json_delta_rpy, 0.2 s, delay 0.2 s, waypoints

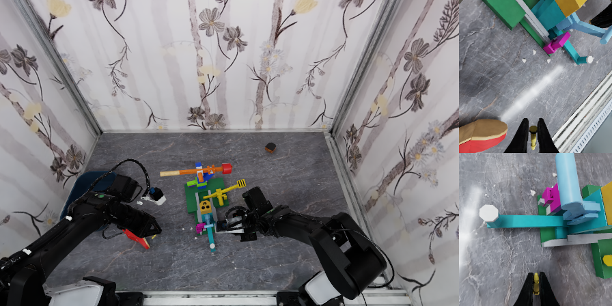R 227 -68 47, 12 61 -78, 96 14 26, 5. L 201 176 112, 5 -50 -86, -53 -75 40, 8. Camera -128 -65 903, 64 0 -77, 0 -100 0

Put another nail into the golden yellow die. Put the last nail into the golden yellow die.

{"right": {"position": {"x": 6.1, "y": 29.9, "z": 39.2}, "rotation": {"roll": 17.1, "pitch": 1.5, "yaw": -2.8}, "grip": 0.00}, "left": {"position": {"x": -3.2, "y": -6.2, "z": 6.8}, "rotation": {"roll": -4.1, "pitch": 8.8, "yaw": 12.2}, "grip": 0.00}}
